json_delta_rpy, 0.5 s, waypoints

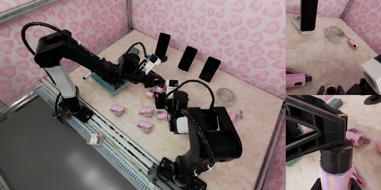R 271 -43 88, 50 80 -32, 69 -59 -41, 30. L 306 -34 149, 54 -79 -29, -66 -62 42, 13. Camera -169 -224 733, 49 31 -81, 53 -84 0

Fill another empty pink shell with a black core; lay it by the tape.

{"right": {"position": {"x": -1.3, "y": 2.4, "z": 2.3}, "rotation": {"roll": 0.6, "pitch": -0.4, "yaw": 0.8}, "grip": 0.00}, "left": {"position": {"x": -8.6, "y": 4.1, "z": -10.4}, "rotation": {"roll": 1.7, "pitch": 0.8, "yaw": -0.1}, "grip": 0.00}}
